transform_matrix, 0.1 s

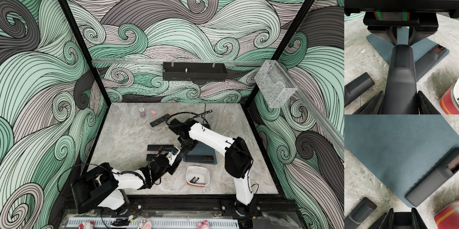R 307 -48 107, 19 -20 -96, -71 -71 1, 26. L 232 26 94, 66 -61 -44, -68 -73 0, 45. Camera -119 64 901, 64 -1 -77, 1 -100 2
right matrix: 0.681 -0.707 0.189 0.307 -0.679 -0.707 -0.198 -0.048 0.273 0.007 -0.962 0.107; gripper: 0.026
left matrix: 0.325 -0.681 0.656 0.232 -0.302 -0.733 -0.610 0.026 0.896 0.000 -0.444 0.094; gripper: 0.045

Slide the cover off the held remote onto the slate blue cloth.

right gripper: 0.018
left matrix: 0.324 -0.675 0.663 0.234 -0.300 -0.738 -0.604 0.027 0.897 -0.003 -0.441 0.095; gripper: 0.000
